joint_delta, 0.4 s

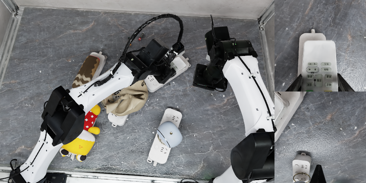R joints 8 106 94 -75 0 18, 355 -257 137, 4 1 -100, -17 -99 -1, 0. L joints -43 140 120 -30 10 6, 441 -144 76, 34 -56 -76, -80 -59 7, 54. Camera 60 -44 841, 34 2 -94, 6 -100 0

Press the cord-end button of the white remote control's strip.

R500501510494498497500 L502519486525489498494
